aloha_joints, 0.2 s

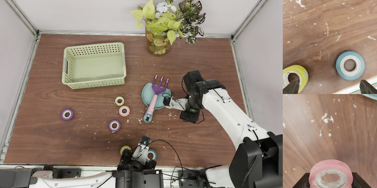R joints 12 95 65 -62 1 -60, 268 -247 59, -5 -2 -100, 95 -31 -4, 53. L joints -89 100 65 -42 -26 -65, 86 -42 60, 44 -18 -88, -34 -94 2, 84. Camera 67 -39 777, 38 0 -93, 2 -100 1
[-1.547, 1.754, 1.133, -0.738, -0.447, -1.141, 0.86, 0.207, 1.657, 1.127, -1.088, 0.009, -1.039, 0.54]

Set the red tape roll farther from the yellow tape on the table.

[-1.576, 1.830, 1.229, -0.790, -0.482, -1.168, 0.87, 0.147, 1.614, 1.103, -1.058, 0.013, -1.095, 0.12]
